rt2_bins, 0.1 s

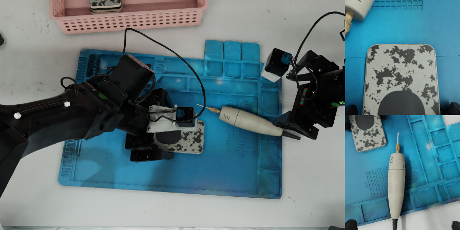R 267 -213 143, 16 49 -86, 94 -35 -2, 86. L 241 -2 18, -5 -61 -79, -100 8 -1, 86. Camera -5 -6 859, 32 0 -95, 0 -100 0

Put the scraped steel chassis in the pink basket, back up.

0 128 128 128 128 128 128 1 128 128 128 128 128 128 0
